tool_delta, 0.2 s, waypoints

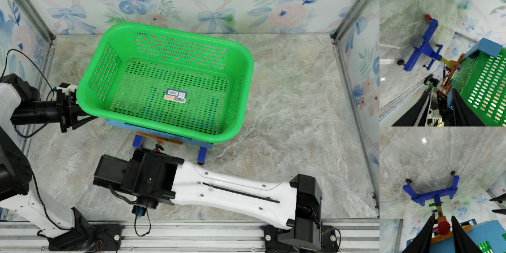R -93 640 187, -9 84 54, -94 -25 23, 34. L -271 652 330, 93 31 22, 19 -89 42, 38. Camera 844, -1 92 39, 100 1 0

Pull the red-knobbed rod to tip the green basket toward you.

R499501497499500500466 L500500500500500500500
